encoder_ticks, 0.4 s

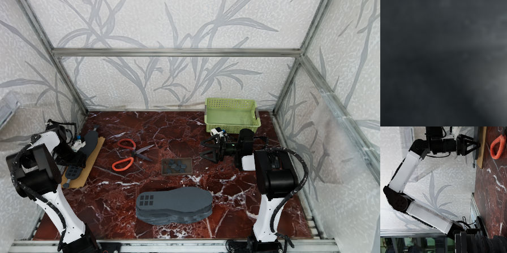R joints 4 112 50 58 -87 86, 359 -116 163, 0 100 0, -2 0 -100, 83. L joints 27 119 87 -55 -1 33, 360 482 27, 4 3 -100, -12 -99 -3, 65. Camera -124 -59 888, 64 0 -76, 0 -100 0
2088,3328,2611,2705,1056,3032,83,2350,3404,3035,1428,2032,2422,65

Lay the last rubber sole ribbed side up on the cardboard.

2088,3328,2611,2706,1056,3032,84,2358,3406,3016,1406,2032,2422,24
